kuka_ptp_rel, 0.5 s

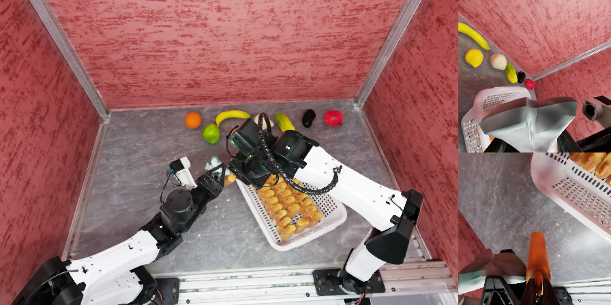R joints 52 97 101 -66 0 89, 256 13 244, 31 37 -88, -53 -70 -48, 5. L joints -46 63 24 35 -14 -63, 280 68 228, 84 -53 -7, -21 -44 87, 41. Camera -107 44 890, 56 -1 -83, -5 -100 -2

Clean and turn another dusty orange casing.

R: PTP_REL {A1 0.00, A2 -1.01, A3 3.29, A4 -4.40, A5 0.06, A6 -0.23}
R: GRIP(0.0)
L: PTP_REL {A1 0.31, A2 0.04, A3 -0.04, A4 0.37, A5 0.73, A6 -0.07}
L: GRIP(30.0)
